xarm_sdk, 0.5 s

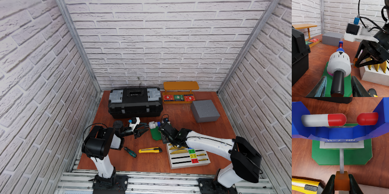R 266 -32 90, 50 14 -86, 27 -96 0, 20. L 298 107 139, 31 -95 -4, -95 -31 10, 39. Camera -91 82 894, 65 3 -76, 3 -100 -2
right.set_servo_cartesian([265.8, -31.8, 90.0, 179.9, -31.0, 15.7])
right.set_gripper_position(189)
left.set_servo_cartesian([298.5, 107.4, 139.2, 112.4, -83.7, -4.3])
left.set_gripper_position(378)

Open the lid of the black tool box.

right.set_servo_cartesian([254.2, -36.7, 91.3, 179.4, -31.1, 16.5])
right.set_gripper_position(346)
left.set_servo_cartesian([298.4, 107.4, 139.2, 112.1, -83.7, -4.1])
left.set_gripper_position(379)
